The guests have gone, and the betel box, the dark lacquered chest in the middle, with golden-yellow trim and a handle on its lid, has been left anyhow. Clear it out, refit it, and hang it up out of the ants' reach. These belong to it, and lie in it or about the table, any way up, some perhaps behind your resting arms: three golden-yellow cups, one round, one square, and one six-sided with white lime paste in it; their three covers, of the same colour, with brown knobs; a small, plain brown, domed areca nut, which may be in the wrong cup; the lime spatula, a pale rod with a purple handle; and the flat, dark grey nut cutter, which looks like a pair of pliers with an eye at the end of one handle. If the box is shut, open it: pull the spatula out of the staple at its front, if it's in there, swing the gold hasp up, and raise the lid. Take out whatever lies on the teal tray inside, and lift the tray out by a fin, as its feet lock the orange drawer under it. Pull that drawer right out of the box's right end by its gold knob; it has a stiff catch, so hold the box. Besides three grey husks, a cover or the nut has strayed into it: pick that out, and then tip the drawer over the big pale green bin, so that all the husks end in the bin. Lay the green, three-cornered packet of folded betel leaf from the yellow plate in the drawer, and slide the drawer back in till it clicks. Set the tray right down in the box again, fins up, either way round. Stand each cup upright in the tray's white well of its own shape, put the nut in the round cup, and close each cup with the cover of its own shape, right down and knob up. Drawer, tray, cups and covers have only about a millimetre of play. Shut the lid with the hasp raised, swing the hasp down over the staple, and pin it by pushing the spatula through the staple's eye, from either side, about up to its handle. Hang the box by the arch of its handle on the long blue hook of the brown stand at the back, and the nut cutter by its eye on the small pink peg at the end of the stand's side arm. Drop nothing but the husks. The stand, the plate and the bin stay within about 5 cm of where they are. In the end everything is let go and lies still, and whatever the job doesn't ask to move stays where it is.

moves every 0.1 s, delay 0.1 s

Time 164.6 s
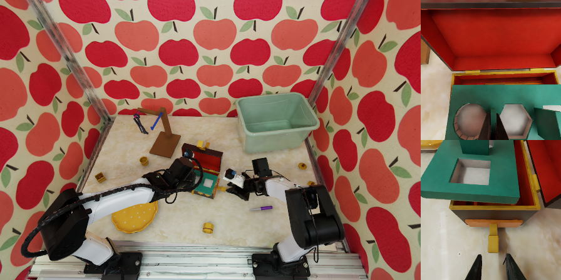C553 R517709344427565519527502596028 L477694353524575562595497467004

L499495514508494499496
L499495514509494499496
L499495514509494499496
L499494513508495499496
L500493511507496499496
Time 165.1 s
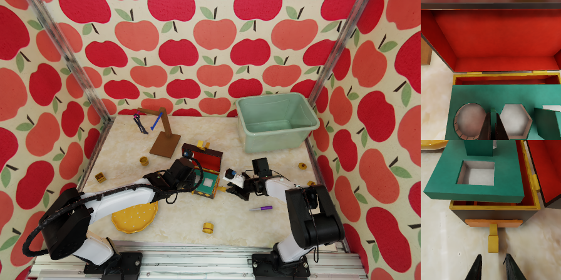C553 R517709344427565519527502596028 L476694354522574564595499470004

L501492508505497499496
L501494505504498499496
L501497502
hold
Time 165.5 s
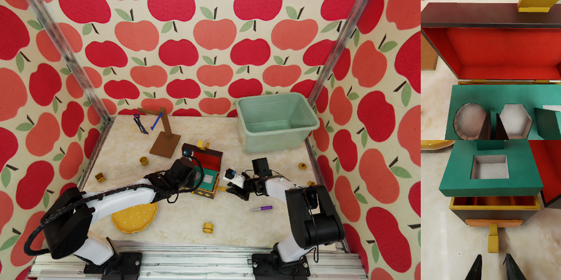C553 R517709344427565519527502596028 L477693357520570568596499472004

hold
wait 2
L501502499498501501496
L502504500498502501496
L502505501497502501496
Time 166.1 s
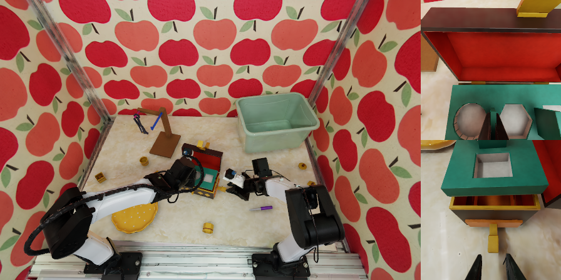C553 R517709344427565519527502596028 L477693357520570569596499473004

L503503502498502501496
L503500502
L504497501
L504495502
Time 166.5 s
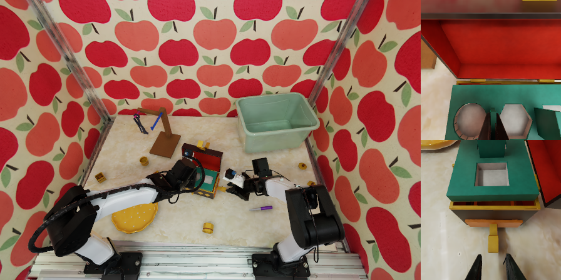C553 R517709344427565519527502596028 L477695357519571568596500473004

L504495502
L504495502
L504496501
L502499500
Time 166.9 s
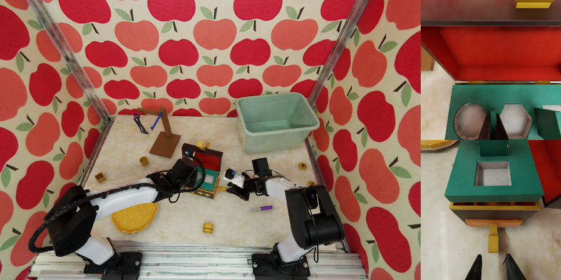C553 R517709344427565519527502596028 L478694357521571568596499471004

L500501499
hold
hold
hold
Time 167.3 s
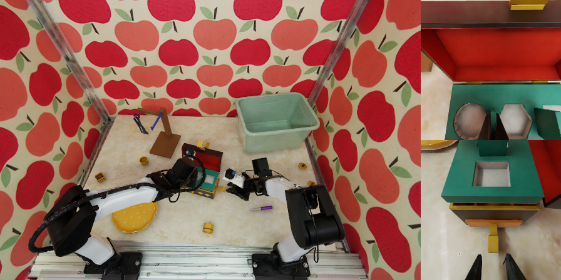C553 R517709344427565519527502596028 L478694357521571567595499470004

hold
L499500501
L497501503
L498501502
L498501502
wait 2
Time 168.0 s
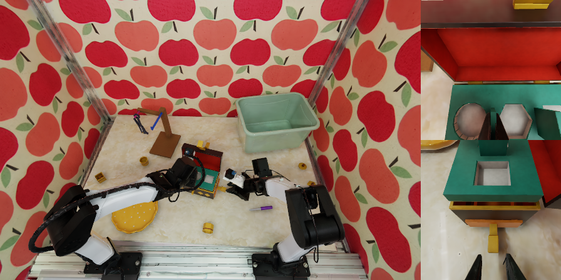C553 R517709344427565519527502596028 L478694357521571567595500470004

L500502502
L500503502499499501496
L500504502
L501504502
L500503502
L500504502499499501496
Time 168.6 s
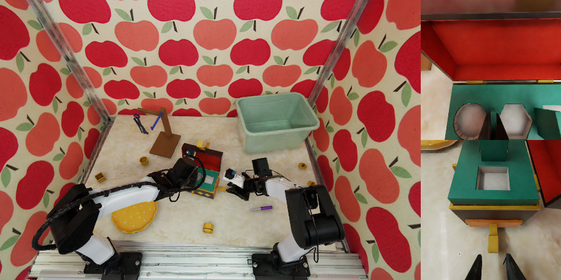C553 R517709344427565519527502596028 L478696357520572566596501470004

L500504501
L500503501
hold
hold
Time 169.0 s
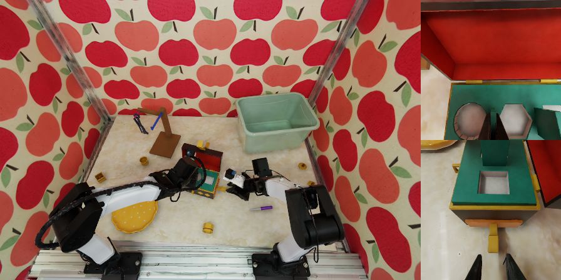C553 R517709344427565519527502596028 L478697358519573565596501471004

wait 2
L501499502501500499496
L503499503502500498496
L503504503503499498496
L502508503503499497496
L502511503503499497496
L502514502503499497496
L501515501503500497496
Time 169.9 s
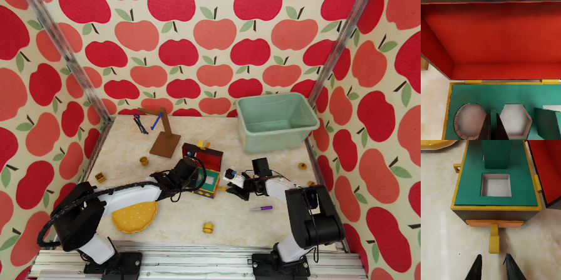C553 R517709344427565519527502596028 L478699358520573566596501471004

L500514500503500498496
L500512500502500498496
L500509500
L499510499
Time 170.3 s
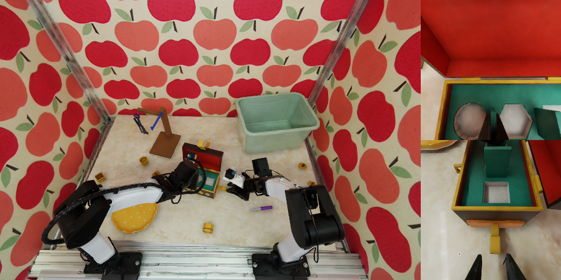C553 R517709344427565519527502596028 L478702358520572567596500471004

L498511497501499499496
L498511497
L497509497
L497507498
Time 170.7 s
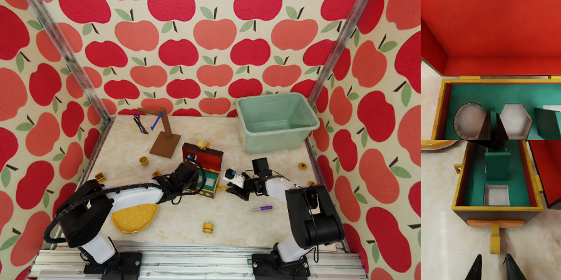C553 R517709344427565519527502596028 L478703358520572567596500471004

L497506498
L497506497
L497506497
L497505498
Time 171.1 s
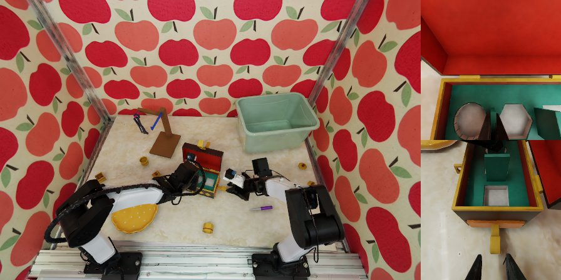C553 R517709344427565519527502596028 L478704358521571567596500471004

L498503499
L498503499
L498503499
L498503499
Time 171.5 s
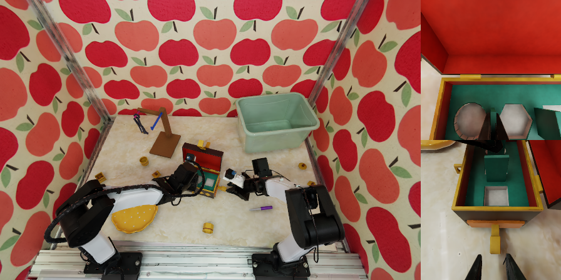C553 R517709344427565519527502596028 L478704358521571568596499471004

L498503499
L498503498
L498503499
L498503498
L499503498
L499503498
L499503498498500501517
L499503498498500501517
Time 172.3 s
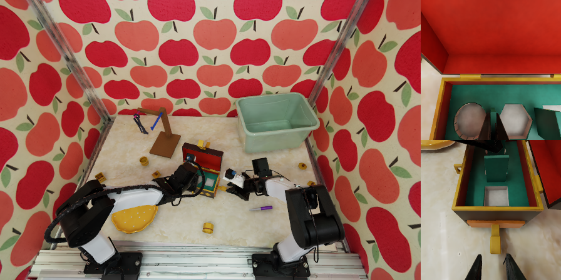C553 R517709344427565519527502596028 L478704358521570568596499472007

L499502498498501501513
hold
L496499494499501503500
L493497491498501504500
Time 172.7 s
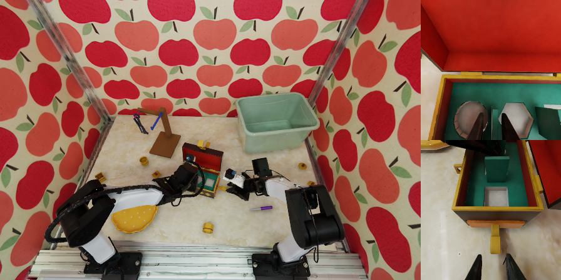C553 R517709344427565519527502596028 L478705358520571567596499473020

L492489484498500504500
L490479481
L488477473498499503500
L487479469496498503500
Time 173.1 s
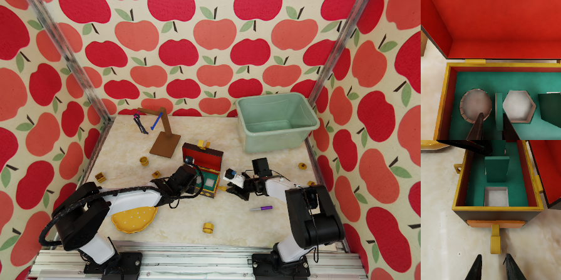C553 R517709344427565519527502596028 L475703352518574565596501472020

L492487463491496504500
L497495457486495505500
L499497466487495505500
L506493468487494503500
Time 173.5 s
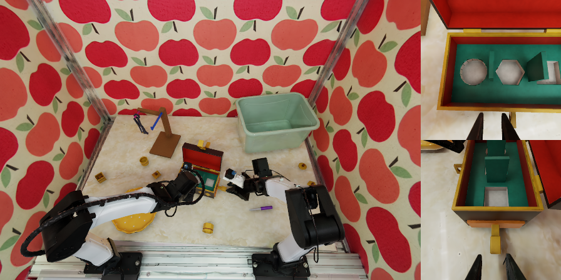C553 R517709344427565519527502596028 L475703342514581557596502473020

L511494467486493503500
L513497467486494503500
L515502462483495504500
L513505459481495504500
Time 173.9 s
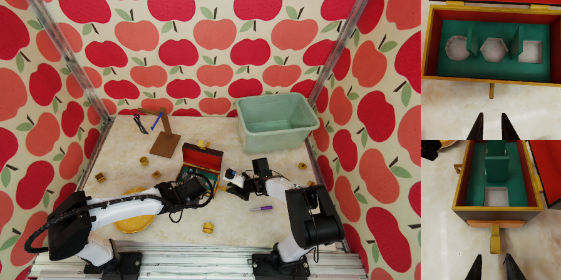C553 R517709344427565519527502596028 L479702332510587548597501478020

L512503462482495504500
L514503459481496503540
L514503456480496504540
L514502457480496504538
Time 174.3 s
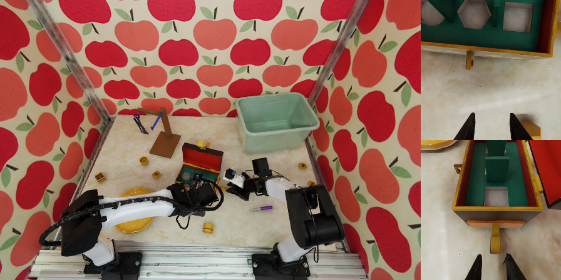C553 R517709344427565519527502596028 L486704321506595532598500482059

L514502460482497504517
L511501466484497504509
L508500471487497504500
L507499475489498504500
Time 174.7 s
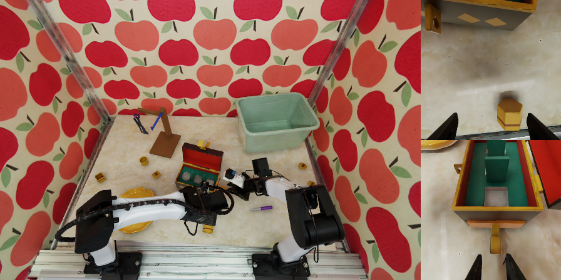C553 R517709344427565519527502596028 L491705311503598518599500484075

L505498478491499503500
L502497484493499503500
L502497487494500502500
L504496490496500502500
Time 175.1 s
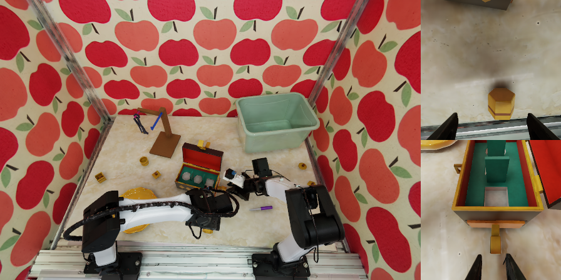C553 R517709344427565519527502596028 L493706307502599513599500486075

L506496491496500501500
L507497490497501501500
L507497491497501501500
L505497492497501502500
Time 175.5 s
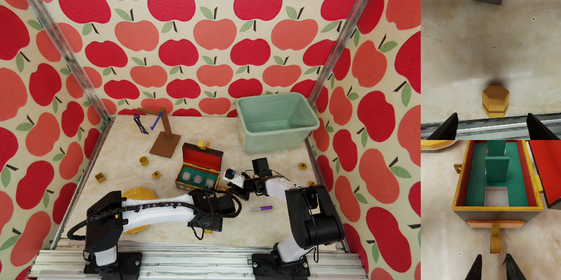C553 R517709344427565519527502596028 L496706306503599511599499486075

L503496493497501502500
L500496494498501502500
L498496494498501502500
L498496495498501502500
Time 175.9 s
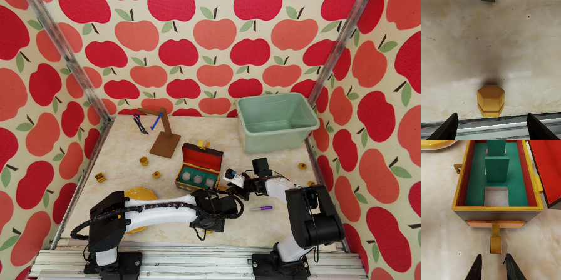C553 R517709344427565519527502596028 L497706305503599511599499486075

L498496495498501502500
L498496496
L499498497
L498499498
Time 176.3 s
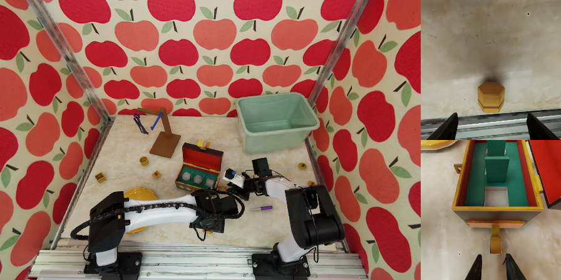C553 R517709344427565519527502596028 L497705304502600510599500486075

hold
hold
hold
hold
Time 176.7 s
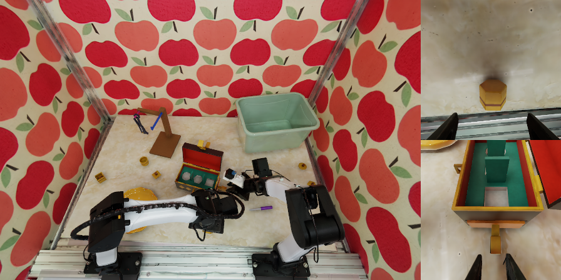C553 R517709344427565519527502596028 L496705304501600509599500486075

hold
L505504502501500498500
L508508504501500497500
L508517505501500497500
L506524505
L502523504
L499523503
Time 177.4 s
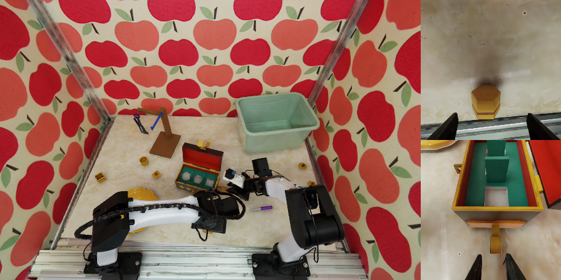C553 R517709344427565519527502596028 L499709305503599510599498486075

L499520502
L499519502
L498518502
L498515502
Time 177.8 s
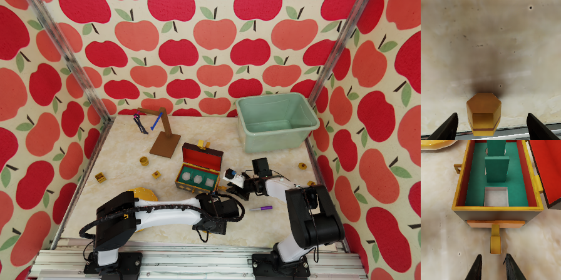C553 R517709344427565519527502596028 L499713305503599510599498486075

L496514501
L494513501500501502500
L491514500
L491514500500501503500
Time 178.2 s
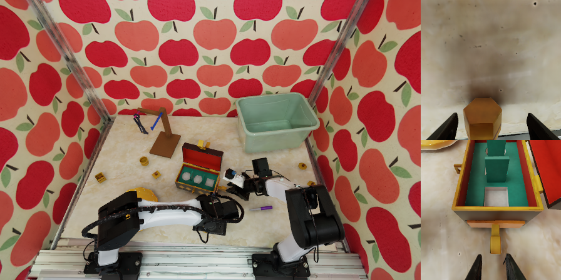C553 R517709344427565519527502596028 L499716305503599510599498486075

L492511500
L493509501
L494507502
L494507502
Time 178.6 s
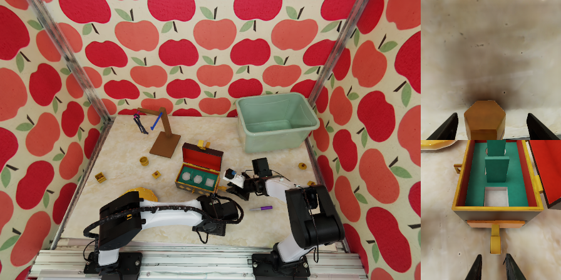C553 R517709344427565519527502596028 L498717305503600509599499485075

L494507501
L494507501
L494506501
L497503502
L499501502
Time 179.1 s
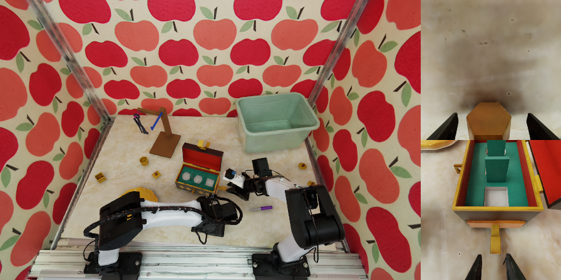C553 R517709344427565519527502596028 L497719304501600509599500485075

L500500502
L499500502
hold
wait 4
L500500500500500500460
